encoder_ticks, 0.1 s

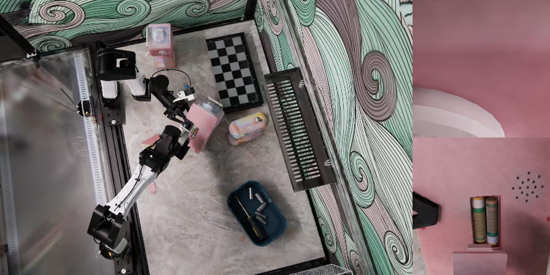R joints 53 104 80 -28 4 7, 300 74 159, 44 44 -78, 71 -71 0, 24. L joints -3 103 15 76 48 -42, 319 157 110, 60 -79 -14, -43 -46 77, 47. Camera 343 -236 1417, 3 23 -97, 99 -13 0
2648,3233,2963,1726,2097,2123,24,2011,3221,2216,2910,2600,1569,47

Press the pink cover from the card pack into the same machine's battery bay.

2648,3233,2963,1726,2097,2123,0,2012,3219,2217,2896,2614,1577,1
